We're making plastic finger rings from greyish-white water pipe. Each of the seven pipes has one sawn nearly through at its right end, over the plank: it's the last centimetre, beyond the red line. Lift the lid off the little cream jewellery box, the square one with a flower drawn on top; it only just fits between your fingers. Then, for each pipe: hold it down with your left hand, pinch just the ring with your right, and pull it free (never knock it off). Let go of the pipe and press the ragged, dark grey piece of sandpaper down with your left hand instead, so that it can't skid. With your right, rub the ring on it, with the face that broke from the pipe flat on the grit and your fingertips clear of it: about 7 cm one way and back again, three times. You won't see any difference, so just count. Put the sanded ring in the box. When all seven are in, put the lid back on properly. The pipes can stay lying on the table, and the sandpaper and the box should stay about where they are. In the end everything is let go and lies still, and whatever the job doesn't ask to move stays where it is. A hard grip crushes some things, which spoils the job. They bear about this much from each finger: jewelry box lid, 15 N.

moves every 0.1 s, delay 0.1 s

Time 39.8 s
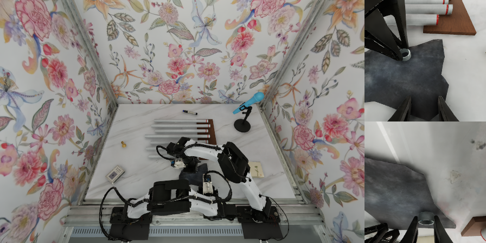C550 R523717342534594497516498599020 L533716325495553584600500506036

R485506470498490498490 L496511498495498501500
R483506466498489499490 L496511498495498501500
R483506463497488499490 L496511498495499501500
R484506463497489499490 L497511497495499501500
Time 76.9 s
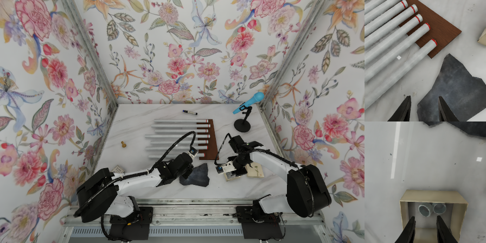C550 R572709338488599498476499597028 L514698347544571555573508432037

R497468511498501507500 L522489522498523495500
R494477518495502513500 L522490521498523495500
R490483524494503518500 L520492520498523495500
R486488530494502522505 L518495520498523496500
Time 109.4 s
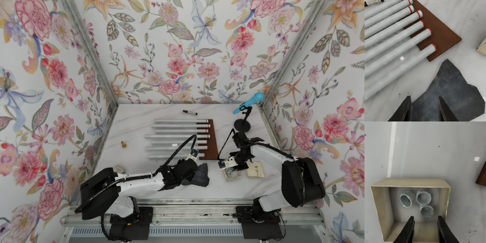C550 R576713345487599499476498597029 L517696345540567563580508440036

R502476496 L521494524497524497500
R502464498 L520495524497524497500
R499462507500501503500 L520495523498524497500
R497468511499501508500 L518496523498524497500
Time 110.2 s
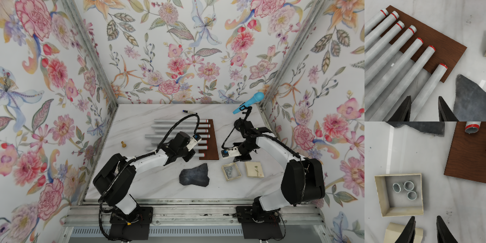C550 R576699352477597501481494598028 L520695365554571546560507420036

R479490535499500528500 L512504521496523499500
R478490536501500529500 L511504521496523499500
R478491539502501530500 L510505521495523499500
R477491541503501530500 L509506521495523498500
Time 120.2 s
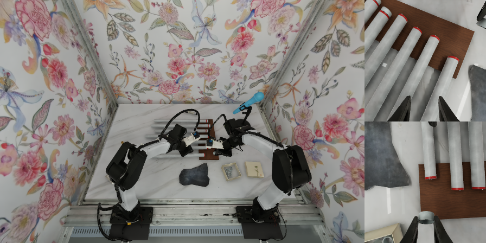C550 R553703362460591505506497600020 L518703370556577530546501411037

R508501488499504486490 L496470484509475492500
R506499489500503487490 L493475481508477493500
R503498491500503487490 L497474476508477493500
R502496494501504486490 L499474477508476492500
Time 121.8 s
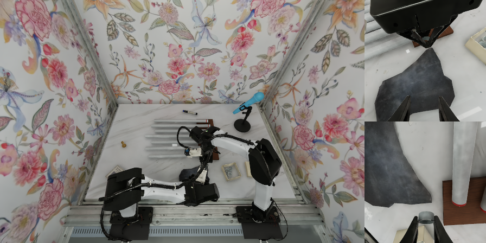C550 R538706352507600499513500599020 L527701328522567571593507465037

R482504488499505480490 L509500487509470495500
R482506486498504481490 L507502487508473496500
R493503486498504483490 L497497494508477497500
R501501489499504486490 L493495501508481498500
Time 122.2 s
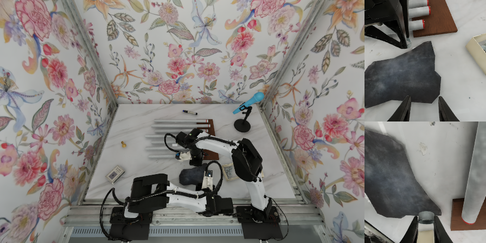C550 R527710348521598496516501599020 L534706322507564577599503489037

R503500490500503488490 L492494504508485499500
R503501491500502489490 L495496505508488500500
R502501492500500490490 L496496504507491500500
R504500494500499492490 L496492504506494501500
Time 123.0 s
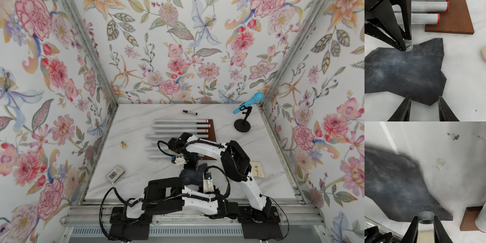C550 R524713344531595493521501598020 L533711322494562578600500507037

R508504501501498496490 L497496508506500502500
R508504501501498496490 L497495508506500502500
R508504500501498495490 L496493507505500502500
R508503500501498495490 L495492507505500503500
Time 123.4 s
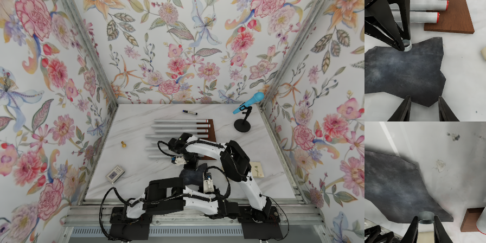C550 R524713344531595493521501598020 L534712322495562579600499508037

R508502500501498495490 L494492506505500503500
R508502500500498496490 L494492506505500504500
R507502500500498496490 L494492506505500504500
R507502500500498496490 L494492505505500504500
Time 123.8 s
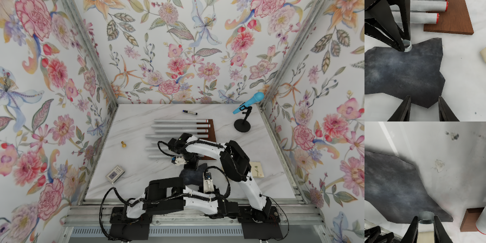C550 R525714345531595493521500598020 L534712323495561579600498508037

R506501499500498497490 L495494504504500503500
R505500498 L496495502502500502500
R503499498 L498497501
R501497499
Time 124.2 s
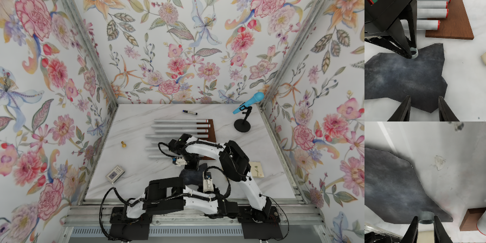C550 R526715345534594494521499598020 L533710324493558581600501508037

R500497499
R500497499
R499498500
R499498500
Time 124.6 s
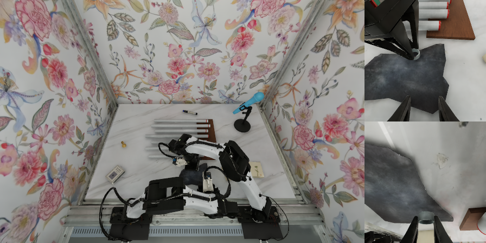C550 R527714344535594494520499598020 L532710324493558581600502508037

R499498501
R499498501
R499498501
R499498501
R499498501
R498500501
R498502501
R498504501
R498505501
R498506501
R498506501
R498506501
R498506501
R498506501
R499506500
R500505499
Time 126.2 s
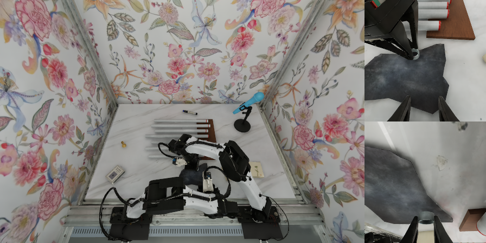C550 R526715345534594494520499598020 L532710324493558581600502508037

R500504499
R500502500
hold
hold
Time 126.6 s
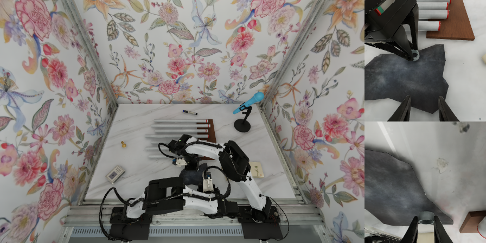C550 R526716345534594494520499598020 L532710324493558581600501508037

hold
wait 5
R500501500 L500508501
R500502500 L500515502
R500504500 L500521502
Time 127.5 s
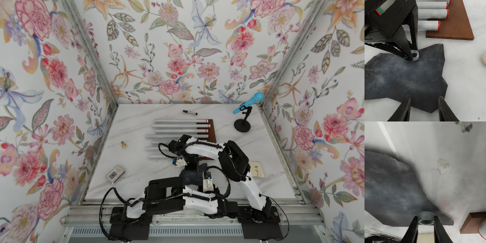C550 R526716344534594494520499598020 L533710324494558581600500508037

R500506500 L497525501
R500507500 L495529499500500504500
R501507499 L494533498500501505500
R496506492500497500490 L493529498500501506500
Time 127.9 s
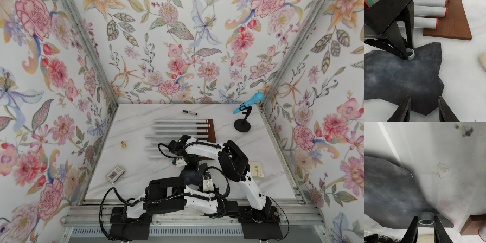C550 R526717345534594494520499598020 L534713325496558581600496508037

R490505484500495500490 L493523498500501506500
R484505475500491500490 L495517498500501505500
R479505466498489501490 L494516498500501505500
R476505460497489501490 L494516498500501505500
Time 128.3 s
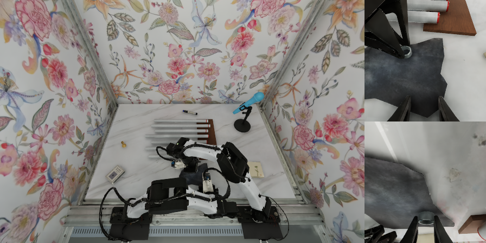C550 R524717342537593499513495599020 L534715325496558581600496508037

R476506458496489502490 L493516498500501506500
R478505458496490502490 L493514498500500506500
R481505460496491502490 L493512498500500505500
R493505484496499502490 L494511498499500504500
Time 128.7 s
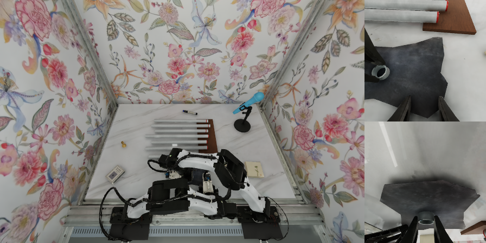C550 R517717332537593505498495600020 L534716325496556583600498507037

R505505507495508502490 L494511498497499503500
R508505514495510502490 L494510499496498503500
R514505523497512502490 L494510499496498503500
R518505531500512500490 L494510499496499503500
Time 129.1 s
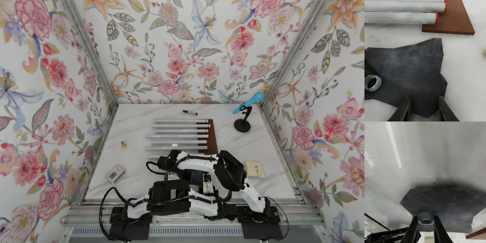C550 R516717329535594500500500600020 L534716324496555584600498506037

R500500500500500500490 L500500500500500500500
R500500500500500500490
R498500494
R497500494
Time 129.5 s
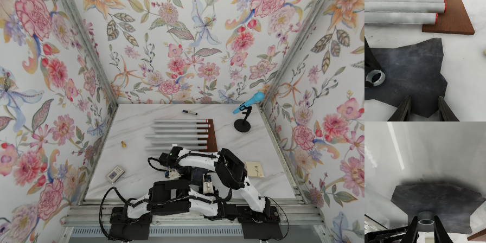C550 R517717331534594497503502600020 L534716324496554584600499506037

R498500496
R509504512502504498490 L497506499498499501500
R517507525503509498490 L494512498496499502500
R518507525503509498490 L493513498495498502500
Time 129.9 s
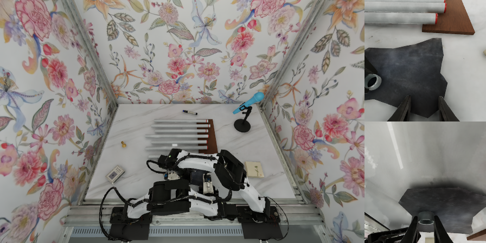C550 R516717329534594499501501600020 L534716324496554584600499506037

R524507533503512497490 L493513498496499502500
R530507541504513496490 L493512498496499502500
R500500500500500500490 L500500500500500500500
R500500500500500500490
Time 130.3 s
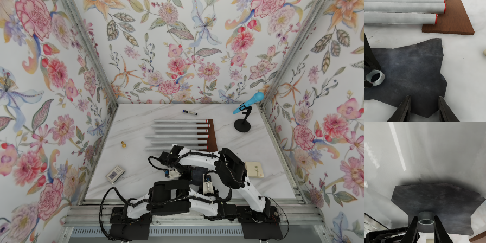C550 R517717332532595494508503600020 L534716324496554584600499506037

R498500495
R499500496
R509504510502502498490 L496507499497499501500
R517507521504504496490 L493514498495498503500
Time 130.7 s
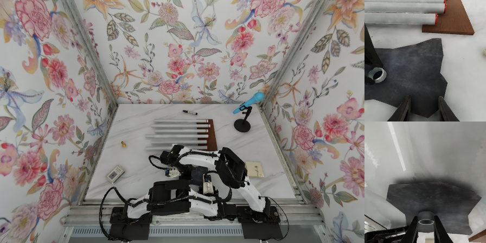C550 R517717332532595495507503600020 L534716324496554584600499506037

R523507528503507496490 L493513498495498503500
R529507537503511496490 L493512498495498503500
R535507545504513495490 L494512498495498503500
R539507547504514495490 L494512498495498503500
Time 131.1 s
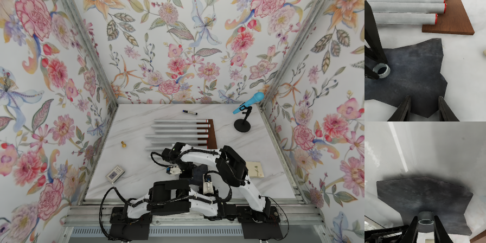C550 R519717336530595492513504599020 L534716324496554584600499506037

R523507523505504494490 L494512498495498503500
R505507498505494494490 L493512498495498502500
R499507490504491494490 L494512498495498502500
R494507482503490495490 L493512498495498502500
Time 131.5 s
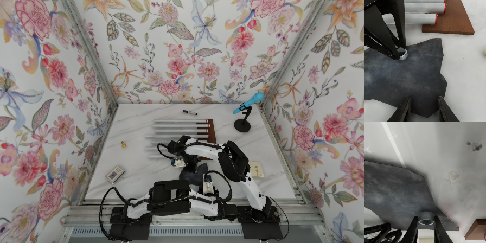C550 R523717342532595493519501598020 L534716324496554584600499506037

R489507475500490497490 L493512498495498502500
R485507467499489498490 L494512498495498502500
R482507461497488499490 L493512498495498502500
R482507459496489500490 L493512498495498502500
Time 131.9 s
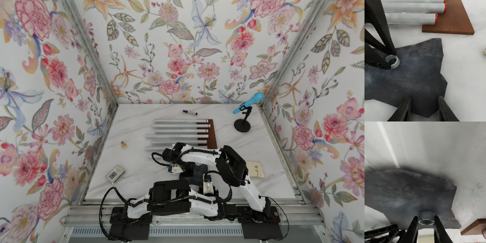C550 R520717337536593502506495600020 L534716324496554584600499506037

R483507459496490500490 L493512498495498502500
R495507482495498501490 L494512498495498502500
R506507506495507501490 L494512498495498502500
R509507512495509501490 L494512498495498502500
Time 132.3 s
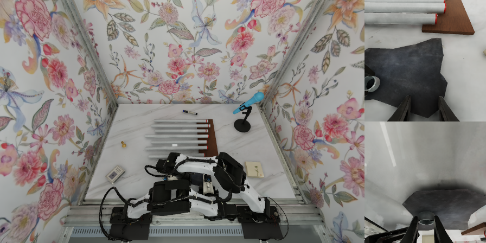C550 R516717329536593506495495600020 L534716324496554584600499506037

R515507522496512501490 L493512498495498502500
R520506530499512499490 L493512498495498502500
R525506538501513498490 L494512498495498502500
R530506544503514497490 L493512498495498502500
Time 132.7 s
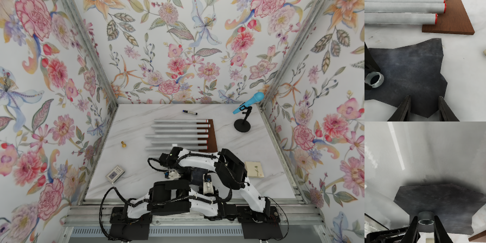C550 R517717332532594496506502600020 L534716324496554584600499506037

R500500500500500500490 L500500500500500500500
R500500500500500500490
hold
hold
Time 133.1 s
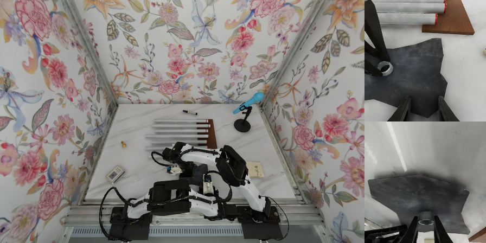C550 R519717335531595493511503599020 L534716324496554584600499506037

hold
R510503513502503498490 L497506499497499501500
R520505525504506496490 L495511498495498501500
R523506528504506495490 L494512498495498502500
R529506537504510495490 L494512498495498502500
R535506542505511494490 L494512498495498502500
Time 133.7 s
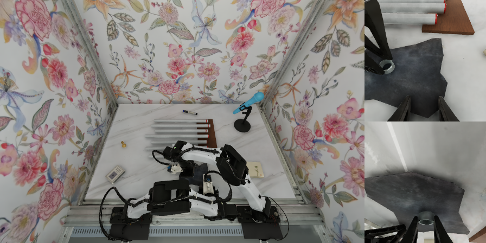C550 R520717337531595492514503599020 L534716324496554584600499506037

R519506519504503495490 L494512498495498502500
R501506494503494495490 L494512498495498502500
R496506487502492495490 L494512498495498502500
R491506479501490496490 L494512498495498502500
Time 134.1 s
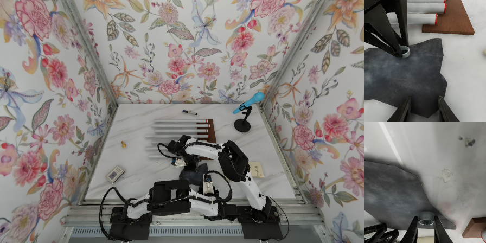C550 R524717343533594495519499598020 L534716324496554584600499506037

R487506472499490498490 L494512498495498502500
R483506465498489499490 L494512498495498502500
R481506460497488500490 L494512498495498502500
R481506458496489501490 L494512498495498502500
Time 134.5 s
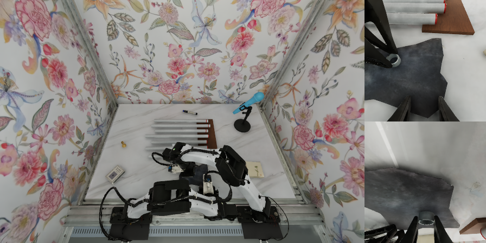C550 R520717338537593503506494600020 L534716324496554584600499506037

R482506457495490501490 L494512498495498502500
R493506480494499502490 L494512498495498502500
R504506501493507503490 L494512498495498502500
R507506510494510503490 L494512498495498502500
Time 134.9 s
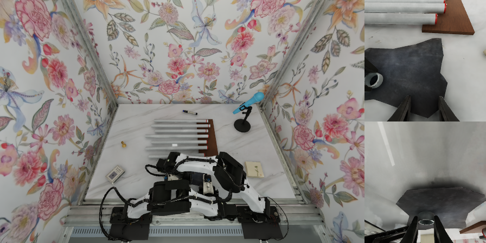C550 R516717330537593508495494600020 L534716324495554584600499506037

R513506519495512502490 L494512498495498502500
R518506528499512500490 L494512498495498502500
R524505536501513499490 L494512498495498502500
R529506542502514498490 L494512498495498502500
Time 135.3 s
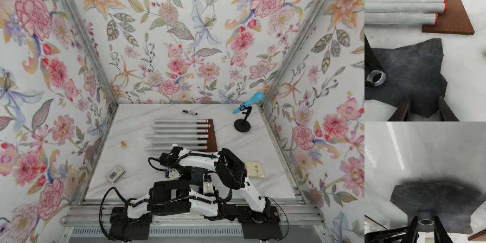C550 R518717332533594496506502600020 L534716324495554584600499506037

R532506543503513497490 L494512498495498502500
R533506541503512495490 L494512498495498502500
R526499529503508495490 L494502500495498502500
R519492518503504495490 L494492501495498502500
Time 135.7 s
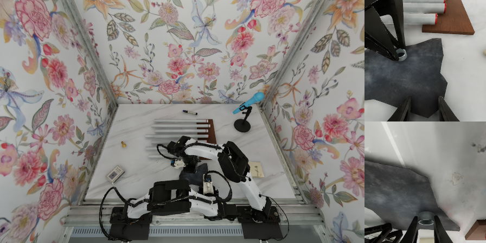C550 R524717343531595492521502598020 L534716324495554584600499506037

R523484512502497499490 L493485501495498502500
R530476510501493504490 L493478500496499502500
R534470511500491507490 L494473500497499502500
R537464511502490511490 L494470495499503501500
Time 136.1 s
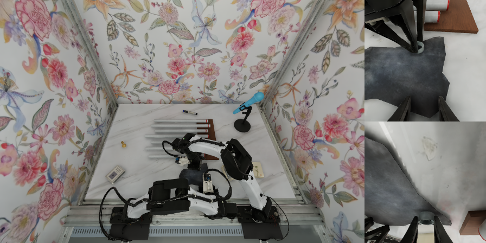C550 R532716346533594491521502598020 L533716324493558582600501508037

R532464511504487515490 L496466492500506499500
R533467505503485516490 L497462489502508498500
R521474505503487513490 L501464491503508497500
R521478503502488514490 L500466489504510497500
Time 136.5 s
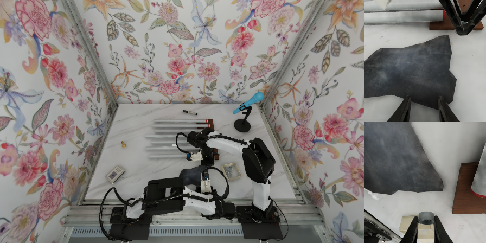C550 R546706348525597495512502599020 L530713322494561579600504505037

R524482498502487515490 L496468489504512497500
R533481493501486516490 L494467487504514496500
R523480497502488514490 L502467490504512493500
R520485496503487515490 L502467492504512492500
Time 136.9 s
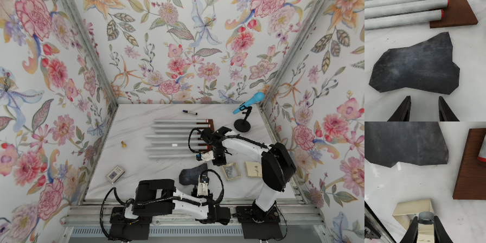C550 R557702347515599496503503600020 L526710318500561579600507494037

R523493493502486515490 L499469493504512493500
R530498487500486515490 L494470492504513494500
R524494492502488514490 L499470493504512493500
R515495495503488514490 L502472495504510492500
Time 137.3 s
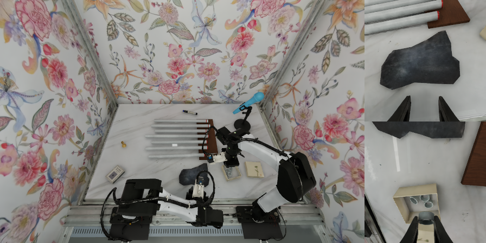C550 R568701344506600496494504600020 L521706315509562578598507483037

R510498494503488512490 L503475497504508493500
R509500493502490511490 L503476498504507493500
R507499495503491510490 L504476498504506493500
R505497497503493509490 L504476499504505493500
